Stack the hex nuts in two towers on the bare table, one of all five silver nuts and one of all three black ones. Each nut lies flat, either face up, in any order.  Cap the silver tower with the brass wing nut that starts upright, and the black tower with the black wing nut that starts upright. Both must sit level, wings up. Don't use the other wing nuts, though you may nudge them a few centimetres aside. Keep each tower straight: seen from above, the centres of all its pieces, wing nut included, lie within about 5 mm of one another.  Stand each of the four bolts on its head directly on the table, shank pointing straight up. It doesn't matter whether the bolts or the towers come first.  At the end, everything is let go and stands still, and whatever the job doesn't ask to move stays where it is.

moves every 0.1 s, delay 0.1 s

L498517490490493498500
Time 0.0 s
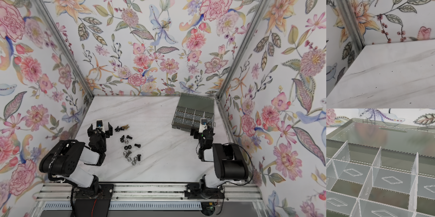C550 R563698374508530595600496493095 L397688372469508595593525528095

L495533481479487496500
L502533462471478492500
L506527447467471489500
L516511439466467485500
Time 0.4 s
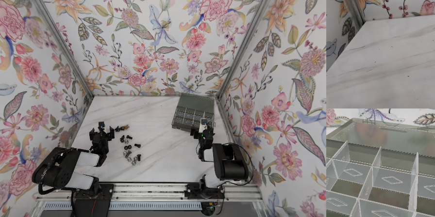C550 R563698374508530595600496493095 L400694367463525589592525531095

L519505429462462481500
L533502423457460475460
L546491417456458469460
L557485412454456463475
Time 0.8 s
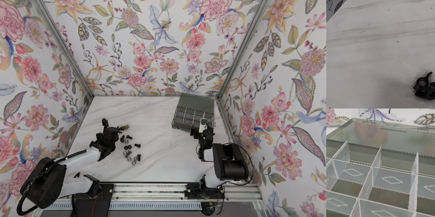C550 R563698374508530595600496493095 L409696361457551575590518540066

L565485407450454459495
L569489402448454454500
L570493400447455452500
L560505404451460456500
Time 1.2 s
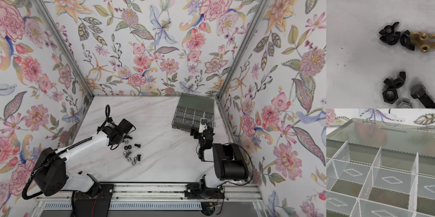C550 R563698374508530595600496493095 L426693353465577553586503551052

L544517415457467463500
L523527435468477476500
L515526456478484484500
L507521474488491492500
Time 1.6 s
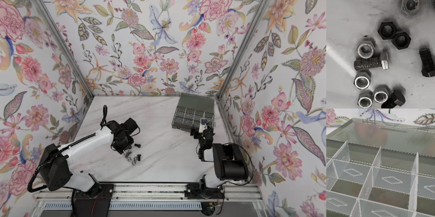C550 R563698374508530595600496493095 L444696332494599511566496575052

L502516486494495496500
L498511492497497499500
L496508493497498501500
L496503494498498501500
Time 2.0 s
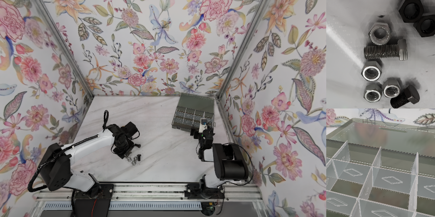C550 R563698374508530595600496493095 L446703326501600501560499580052

L495502494498499501500
L495501493497499502500
L494500493497499502500
L494500493498499502500
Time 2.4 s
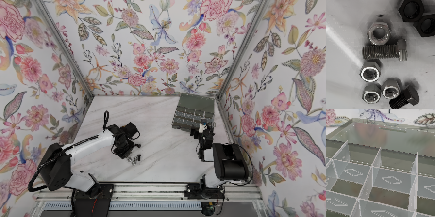C550 R563698374508530595600496493095 L446704326501600501560498580052

L494500494498499502500
L494500494498499502500
L495499495
L496499496
L497499497
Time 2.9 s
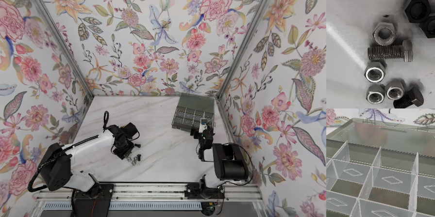C550 R563698374508530595600496493095 L445704325500600499559500580052

L498499498
hold
hold
hold
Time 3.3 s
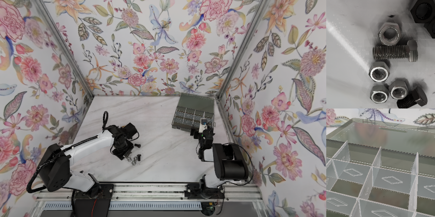C550 R563698374508530595600496493095 L445703325500600499559501581052

hold
L504514505502513499488
L508528508504525498488
L508538508503526498493
L508541508503522498500
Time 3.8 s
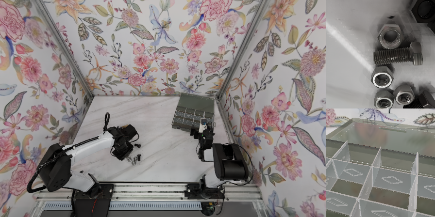C550 R563698374508530595600496493095 L444708324500600499567501574040

L507536508502514498500
L506530507502508498500
L506521507502505499500
L505516504501504499500
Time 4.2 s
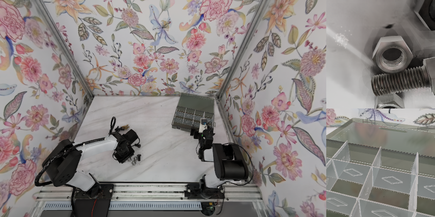C550 R563698374508530595600496493095 L443719323499600498575502566039

L505510504501503499500
L504507504
L503506503
L502505502
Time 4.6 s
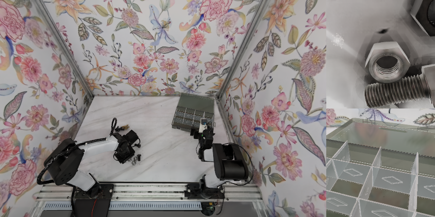C550 R563698374508530595600496493095 L444720324500600499576501565039

L502505501
L502504501
L502503501
hold
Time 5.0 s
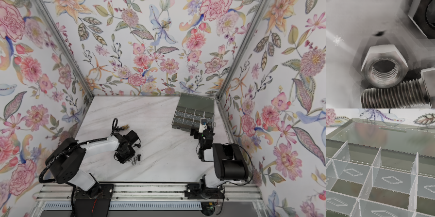C550 R563698374508530595600496493095 L444722324500600499577501564039

hold
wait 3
L500502500
L500504500
L500506499
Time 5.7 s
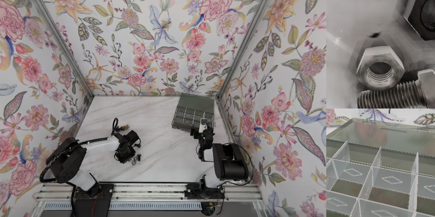C550 R563698374508530595600496493095 L445722325500600499577501564039

L500507499
L500507500
L500500500
L500500500
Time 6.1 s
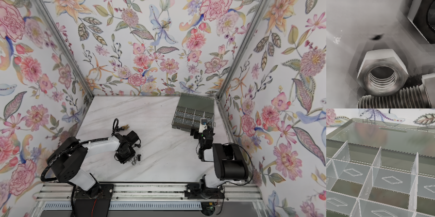C550 R563698374508530595600496493095 L444723324500600499577501564039

L500499500
L500498501
L500497500
L500496500
L500495500
L500494501
L500495500
L500495500500500500478
L500495500500500500478
L498485498499500501488
L496476496499500501492
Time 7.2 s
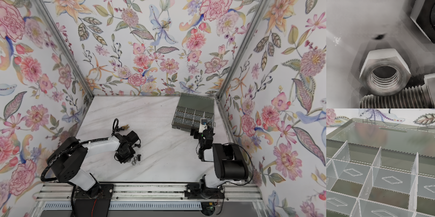C550 R563698374508530595600496493095 L444723324499600498577502564025

L498470499500503500493
L499469502501506499493
L488478505501517499490
L476487506501527499490
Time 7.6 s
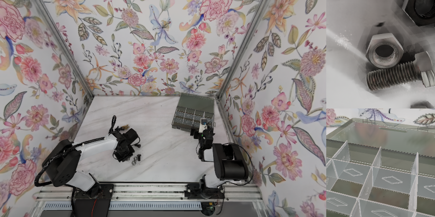C550 R563698374508530595600496493095 L444716324499600498580502560025

L452493508501541499490
L435497508500554500490
L422499508500561501490
L419500511501565501490
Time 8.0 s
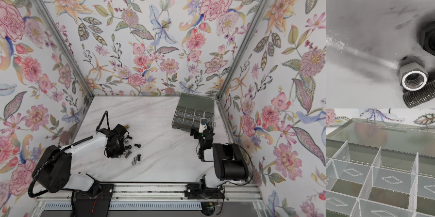C550 R563698374508530595600496493095 L428713327500600499595500532025

L423503512502560500490
L425506513503554501490
L443512511503541501490
L462518510503529501490
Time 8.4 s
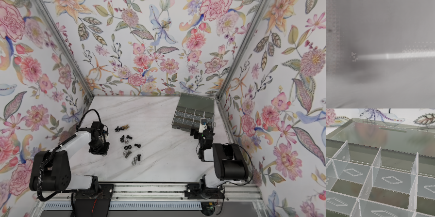C550 R563698374508530595600496493095 L404714330501600498600499491025

L485521507502518501490
L493520506502509500490
L497515504502504500490
L497511504
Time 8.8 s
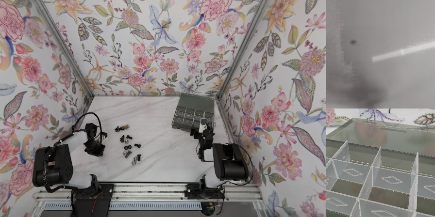C550 R563698374508530595600496493095 L398719330500600497596499473025

L498507503
L498505504
L498503503
L498503503
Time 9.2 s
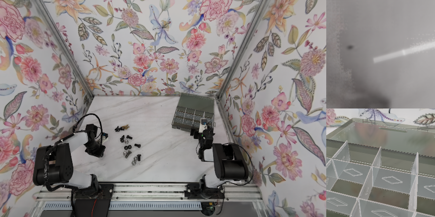C550 R563698374508530595600496493095 L398721331500600498596499471025

L498503503
L498503503
L498502502
L499502501
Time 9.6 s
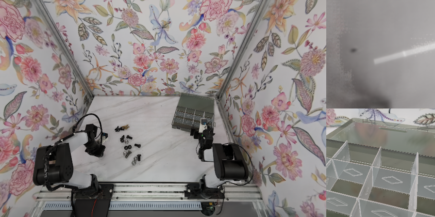C550 R563698374508530595600496493095 L398721331500600499596499471025

hold
hold
hold
hold
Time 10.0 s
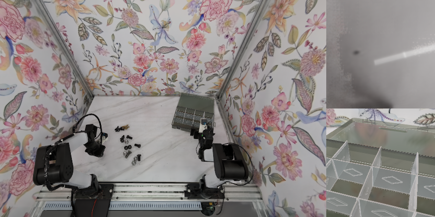C550 R563698374508530595600496493095 L397722331500600499596500472025

hold
L500500500500500500517
L500500500500500500517
L500496500500500500512
L500491500
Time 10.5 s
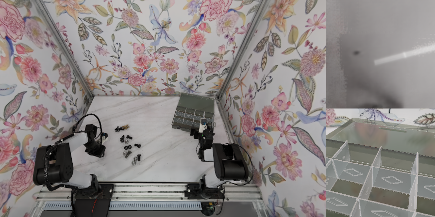C550 R563698374508530595600496493095 L397722331500600499596500472040

L500480501
L500469502
L500465505
L500467503
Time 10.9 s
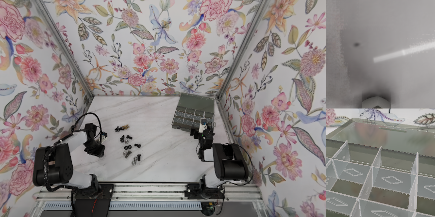C550 R563698374508530595600496493095 L397718332500600498596499472040

L501478499
L501486497
L501490499
L500491502
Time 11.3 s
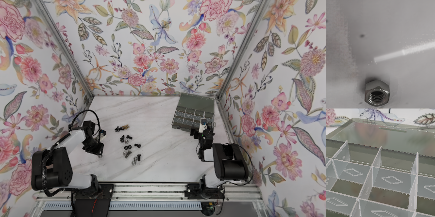C550 R563698374508530595600496493095 L397713331500600498596499472040

L500491503
L500491504503500500500
L500492504503500500500
L500494503
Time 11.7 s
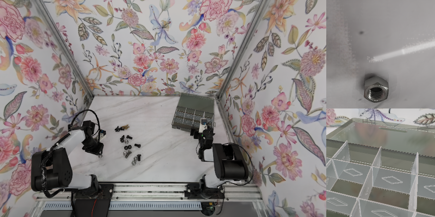C550 R563698374508530595600496493095 L397712331500600499596499472040

L500498502
hold
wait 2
L505493499499490500500
L510485497498480500500
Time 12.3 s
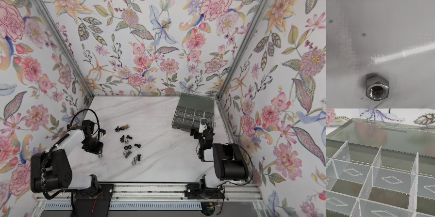C550 R563698374508530595600496493095 L397711332500600500596500472040

L523484500499464500500
L534487501500451500500
L546494501499438500496
L552498501499429499500
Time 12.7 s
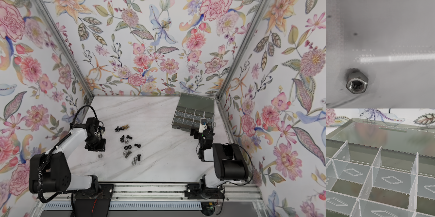C550 R563698374508530595600496493095 L405706333500600500600500501040

L555500502499425500500
L557502503498423500500
L556504504498428500500
L554504504498434500500
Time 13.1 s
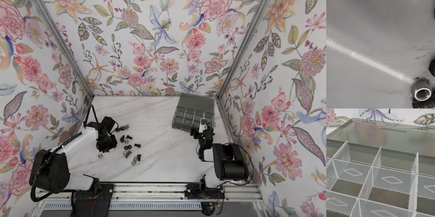C550 R563698374508530595600496493095 L423705334501600501584498554037

L542508504499448500500
L528513505500462500500
L512517503500477501500
L504519502500488502500
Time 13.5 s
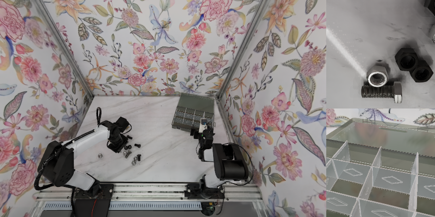C550 R563698374508530595600496493095 L436706335503600500553498585037

L500518498499494503500
L497518494497497503500
L496515493497498504500
L496513494497499504500
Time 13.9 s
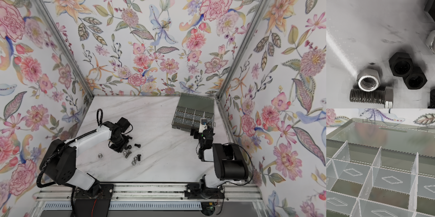C550 R563698374508530595600496493095 L438708336503600502547497588037

L496512494497499503500
L496512493497499504500
L496511493497499504500
L495511493497499504500
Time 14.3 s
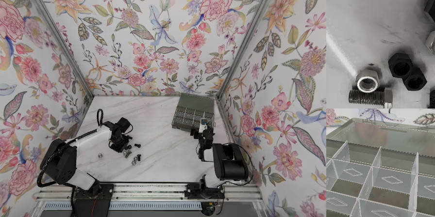C550 R563698374508530595600496493095 L438709336503600502547497588037

L496509494498499503500
L496505497
L498502500
L498500502
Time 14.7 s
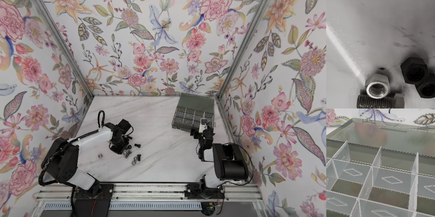C550 R563698374508530595600496493095 L437711334501600499546501589037

hold
hold
hold
hold
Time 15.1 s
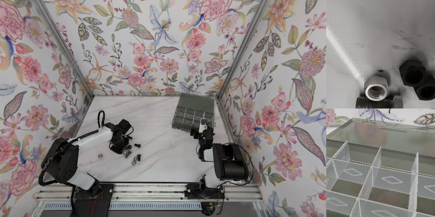C550 R563698374508530595600496493095 L437712335501600500546500589037

hold
L502508502501500499505
L503516504502499499505
L503522503501499499495
L502523503501499499493
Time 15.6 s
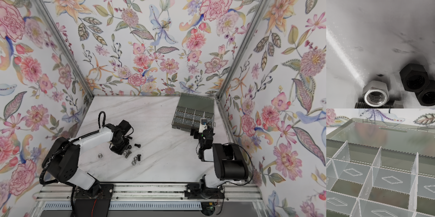C550 R563698374508530595600496493095 L437713335501600500546500589041

L503519503
L502515502501499499500
L502510502
L502507501500500500500
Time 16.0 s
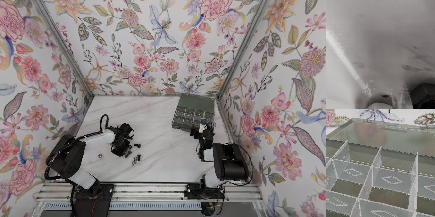C550 R563698374508530595600496493095 L436721334500600499545501589035

L501504500
L501502500
hold
hold
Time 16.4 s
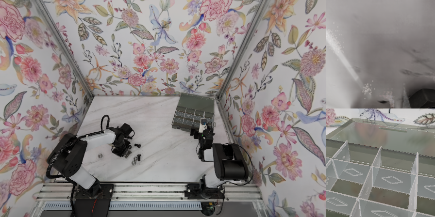C550 R563698374508530595600496493095 L437722335500600499545501589035

L500501500500500500482
L500500500500500500482
L498491497499500500491
L496481493497500501492
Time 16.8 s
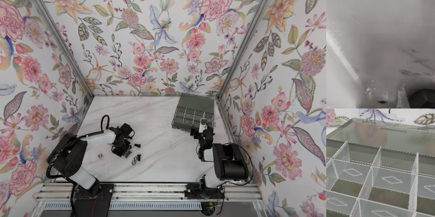C550 R563698374508530595600496493095 L437722335500600499545500589025

L497472495498502501492
L499463500500505500492
L495466504503516498490
L487474503503527498490
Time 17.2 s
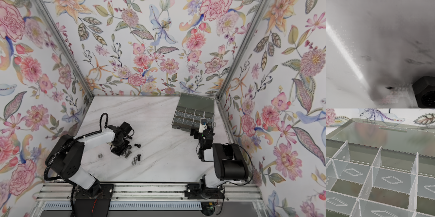C550 R563698374508530595600496493095 L436717334499600497547503588025

L471484499501543499490
L458490498500556499490
L448494494500566500490
L444495492500573500490
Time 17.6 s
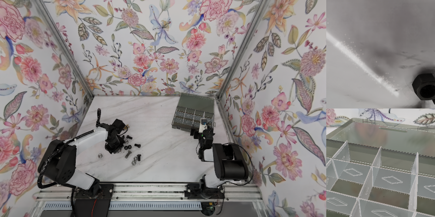C550 R563698374508530595600496493095 L427713335500600499574501567025

L444494493501575499490
L443494495502576499490
L447495497502568500490
L451496498503560500490
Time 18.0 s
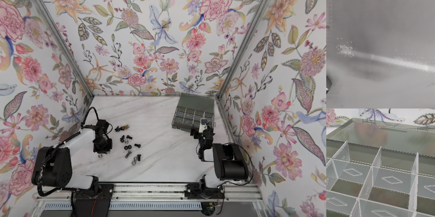C550 R563698374508530595600496493095 L409713333500600498599500516025

L465502500503545500490
L479507502504530500490
L492510504504518499490
L497511506504509499490
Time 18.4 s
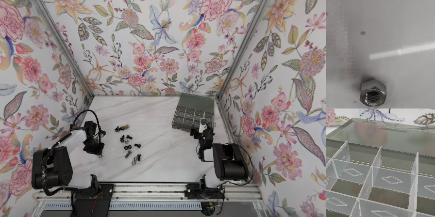C550 R563698374508530595600496493095 L398714331500600496598500480025

L499509506503505499490
L500507504502503499490
L500503504502502499490
L500500505503501499490
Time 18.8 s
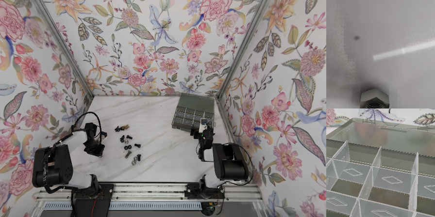C550 R563698374508530595600496493095 L397718330499600496596500473025

L500499505503501498490
L500499504502501498490
L501499504502501498490
L501499504
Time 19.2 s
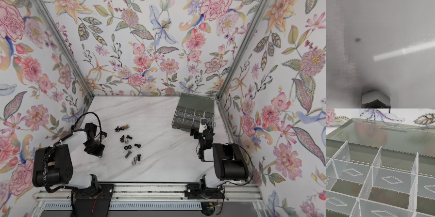C550 R563698374508530595600496493095 L397718331499600497596500473025

L501499504
L500499503
L501499502
L502499502
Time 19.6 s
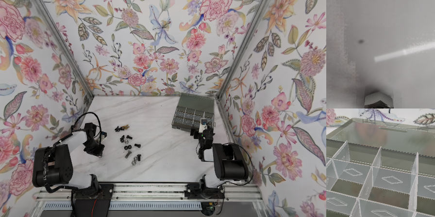C550 R563698374508530595600496493095 L397718331499600498596500472025

L502499501
L501499501
hold
hold
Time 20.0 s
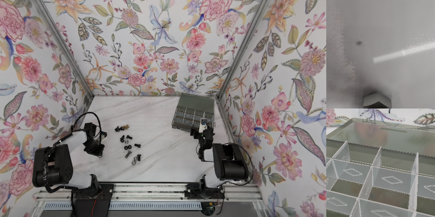C550 R563698374508530595600496493095 L397718331500600498596499472025

hold
hold
L500500500500500500517
L500501500500500500517
L500496500500500500512
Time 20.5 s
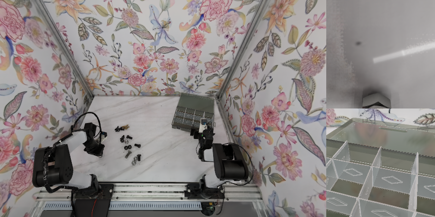C550 R563698374508530595600496493095 L397718331501600498596499472029

L500492500
L500481500
L500470501
L500467501
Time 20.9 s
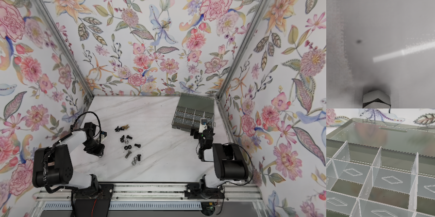C550 R563698374508530595600496493095 L397717331501600498596499472040

L501471498
L501484494
L502492492
L501496494
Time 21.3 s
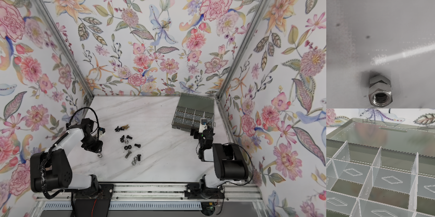C550 R563698374508530595600496493095 L397709333500600500596500472040

L501496497
L501496498
L500496499
L500496500
